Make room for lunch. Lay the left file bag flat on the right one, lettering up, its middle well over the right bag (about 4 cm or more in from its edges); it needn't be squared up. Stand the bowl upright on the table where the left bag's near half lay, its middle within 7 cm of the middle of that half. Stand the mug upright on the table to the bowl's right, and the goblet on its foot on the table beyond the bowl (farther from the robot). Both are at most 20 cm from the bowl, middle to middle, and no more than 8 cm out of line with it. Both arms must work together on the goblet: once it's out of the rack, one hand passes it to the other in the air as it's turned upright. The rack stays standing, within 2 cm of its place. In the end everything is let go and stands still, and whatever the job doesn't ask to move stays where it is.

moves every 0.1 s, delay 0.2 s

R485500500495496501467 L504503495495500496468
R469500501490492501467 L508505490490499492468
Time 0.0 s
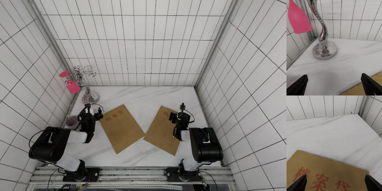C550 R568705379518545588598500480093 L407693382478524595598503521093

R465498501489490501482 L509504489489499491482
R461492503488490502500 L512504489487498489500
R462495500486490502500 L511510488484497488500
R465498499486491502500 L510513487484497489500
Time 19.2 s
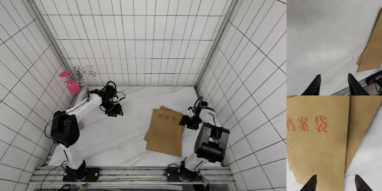C550 R572707353468593518592535482060 L456694368536593503593464497047

L460504489497499506500
L460504490497500506500
L459505489497501506500
L453505488497500506500
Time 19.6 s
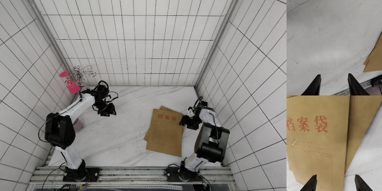C550 R572707353468593518592535482060 L444693368532595505595468501047

L461505488497500505500
L462504487497500505500
L462505487497501505500
L456506487496500506500
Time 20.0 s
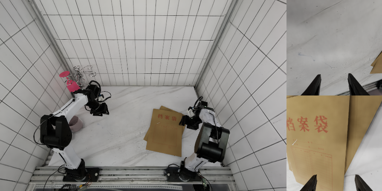C550 R572707353468593518592535482060 L431693369528596507596472504047

L463506488496500505500
L463506488496500505500
L463506487497501505500
L457507488497500505500
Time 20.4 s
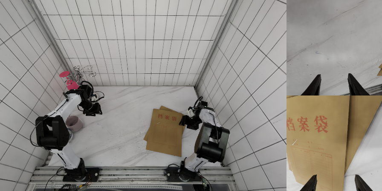C550 R572707353468593518592535482060 L419693369523597509597476507047

L464506488496500504500
L465507488496501504500
L464507488496501504500
L459507490497500504500
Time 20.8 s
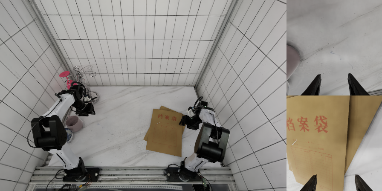C550 R572707353468593518592535482060 L406694369519598510598480510047

L465507491496500504500
L471507492496501503500
L477507494496502503500
L478509494496501502500
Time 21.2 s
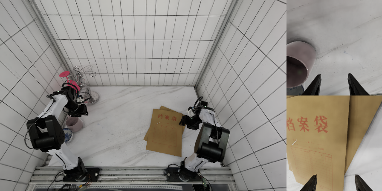C550 R572707353468593518592535482060 L394694368514598512598484513047

L479510494495501501500
L483510494495501501500
L487510495495501500500
L490509494495501500500
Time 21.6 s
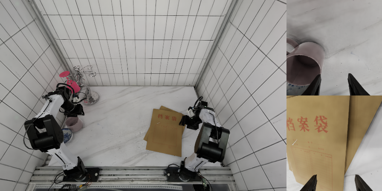C550 R572707353468593518592535482060 L388693368512598513598486513047

L490509494495501500500
L490509494495501500500
L490510494495501500500
L493510494495501499500
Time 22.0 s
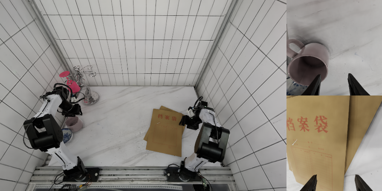C550 R572707353468593518592535482060 L384694368510599513598488513047

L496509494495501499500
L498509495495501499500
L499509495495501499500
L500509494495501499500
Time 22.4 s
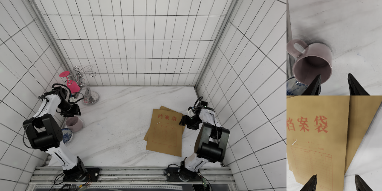C550 R572707353468593518592535482060 L382694368510599513598488514047

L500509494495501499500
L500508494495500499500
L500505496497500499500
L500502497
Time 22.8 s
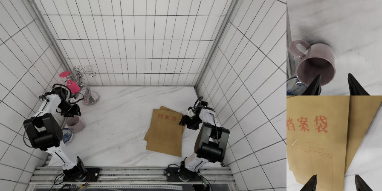C550 R572707353468593518592535482060 L382695367510599511598488513047

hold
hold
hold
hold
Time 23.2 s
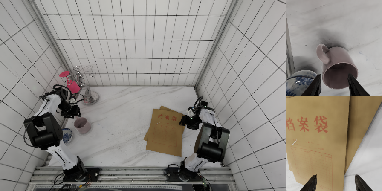C550 R572707353468593518592535482060 L382696367511599509598488514047

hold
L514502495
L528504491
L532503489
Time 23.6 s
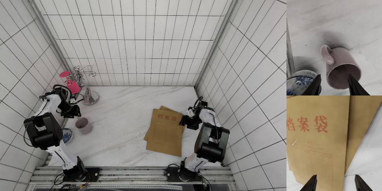C550 R572707353468593518592535482060 L382696366511599509598488514047

L539499491
L539498493504498501500
L533500493503497501500
L526509495503497501500
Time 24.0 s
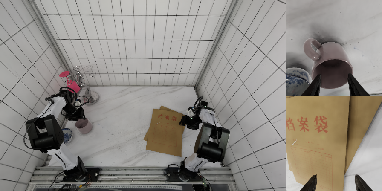C550 R572707353468593518592535482060 L391699362511599506599488512047

L518517498503496501500
L511528500503497501500
L506531503503498501500
L502522507504498501500
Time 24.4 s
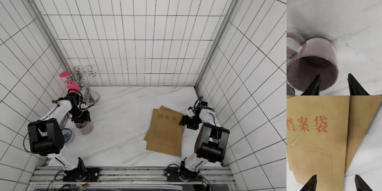C550 R572707353468593518592535482060 L400703359511599505598488512047

L501513508504498501500
L501507507503499501500
L502505504502499500460
L502505501500499500460
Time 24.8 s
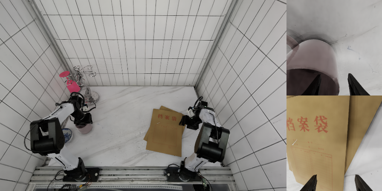C550 R572707353468593518592535482060 L400708359511599507598488513047

L503505500500499500474
L502505499499499501494
L502505499499500501495
L502505498499500501495
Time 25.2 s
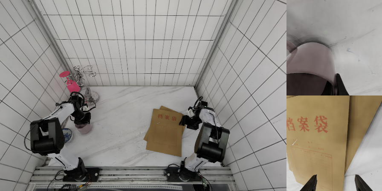C550 R572707353468593518592535482060 L400708360511599509598488514007

L502493498
L501482498
L501471499
L501460501
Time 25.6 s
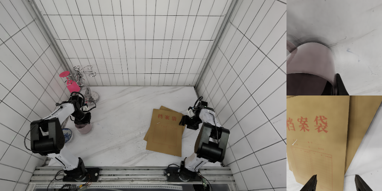C550 R572707353468593518592535482060 L401708360511599509598488514007

L500464504
L500473504504500501495
L500482501503500501495
L500483501503500501495
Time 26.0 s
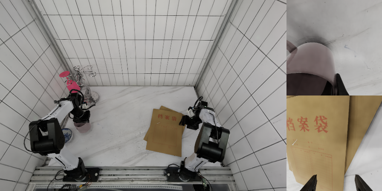C550 R572707353468593518592535482060 L401703360511599506598488514007

L500483503504500501495
L500483504505500501495
L499484505505500501495
L499487506505501501495
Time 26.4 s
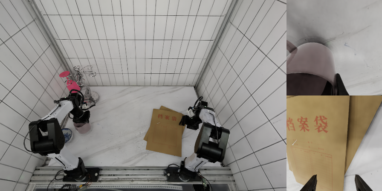C550 R572707353468593518592535482060 L401702359511599504598488515007

L499493504
hold
hold
hold
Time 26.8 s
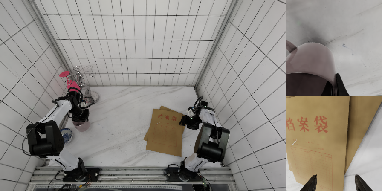C550 R572707353468593518592535482060 L401698360511599509598488514007

hold
hold
L515501500499502500495
L530501499499504500495
L543501498500505500495
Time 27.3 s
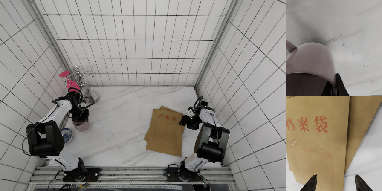C550 R572707353468593518592535482060 L401698360510599509598488514007

L533501497
L530501496500500499495
L531502496499499499495
L538503496499501500495
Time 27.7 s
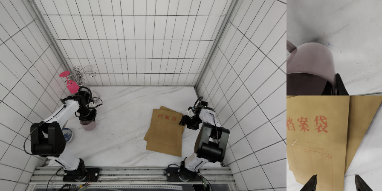C550 R572707353468593518592535482060 L413698360511599508599489505007

L532503496
L531502497500500499495
L532502499500499500495
L538502499500500500495
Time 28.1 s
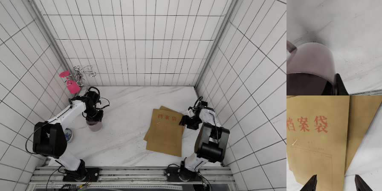C550 R572707353468593518592535482060 L425698358511599507599489499007

L532502500
L531503503499500500495
L533505504499499500495
L539506503498500501495
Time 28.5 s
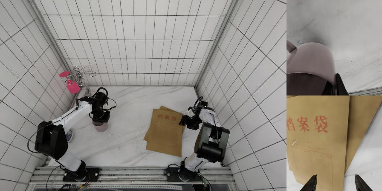C550 R572707353468593518592535482060 L436697356512599507599488495007

L532506501
L531505502498500500495
L532505502499500501495
L539505501498501501495
